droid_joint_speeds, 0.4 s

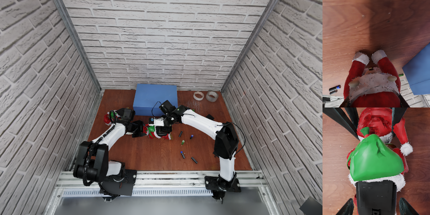R joints 50 116 99 -51 -14 -45, 278 84 124, 4 42 -91, 99 10 9, 59. L joints -6 75 41 -31 30 -107, 267 188 91, 30 -54 -79, 95 15 26, 48. Camera -135 83 886, 61 1 -79, 7 -100 4

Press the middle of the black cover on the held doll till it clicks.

[0.01, -0.01, -0.03, 0.04, 0.01, 0.02, 0.41, 0.00, 0.00, 0.00, 0.00, 0.00, 0.00, 0.60]
